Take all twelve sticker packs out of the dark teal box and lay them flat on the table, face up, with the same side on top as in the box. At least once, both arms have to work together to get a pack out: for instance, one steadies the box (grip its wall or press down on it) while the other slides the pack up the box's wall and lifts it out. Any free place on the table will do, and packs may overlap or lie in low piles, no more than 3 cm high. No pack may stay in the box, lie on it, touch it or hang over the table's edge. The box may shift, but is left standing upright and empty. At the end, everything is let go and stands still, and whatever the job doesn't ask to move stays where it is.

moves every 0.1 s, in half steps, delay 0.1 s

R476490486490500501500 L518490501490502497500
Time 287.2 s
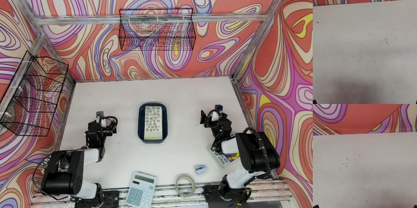C557 R577709377494525597600504505091 L428714365492543590600507505091

R451480473480500501500 L536478501483502493500
R431468462471500502500 L550462503477502493500
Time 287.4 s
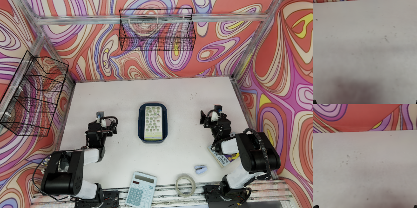C557 R573709375493529595600503507091 L431715365494548588600506504091

R454474471475504503500 L540460506483500493500
R462492470467508501500 L535474499475498492500
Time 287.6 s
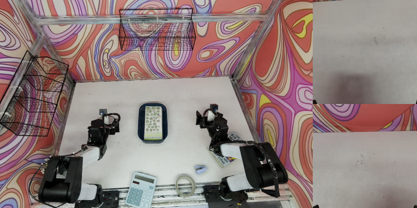C557 R565702373489530595599505510091 L436708367497548587600504501091

R461508462458510498500 L534490489467498493500
R448498454456508498500 L546480490465498491500
